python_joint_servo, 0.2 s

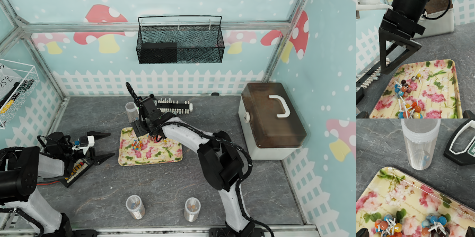R joints 42 119 95 -23 3 6, 432 56 142, 57 40 -72, 55 -83 -3, 83. L joints 8 100 29 57 80 30, 323 187 143, 31 -95 -5, -92 -29 -27, 83. Camera -123 -80 864, 63 -2 -78, -2 -100 1
right.servo_j([0.727, 2.068, 1.664, -0.394, 0.056, 0.105])
right.gripper.move(0.083)
left.servo_j([0.146, 1.754, 0.502, 0.994, 1.402, 0.527])
left.gripper.move(0.083)

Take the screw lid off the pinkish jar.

right.servo_j([0.750, 1.950, 1.597, -0.515, 0.089, 0.172])
right.gripper.move(0.082)
left.gripper.move(0.084)
